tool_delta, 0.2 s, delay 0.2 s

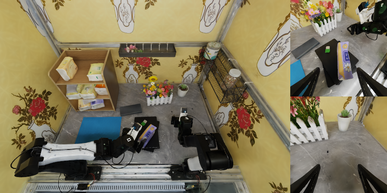R 246 812 481, 12 44 89, 99 -1 -12, 89. L -46 721 305, 52 55 65, 77 1 -63, 88. Camera 882, -1 77 64, 100 1 0

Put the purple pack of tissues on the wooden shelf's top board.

R500500500 L508514510501504499501
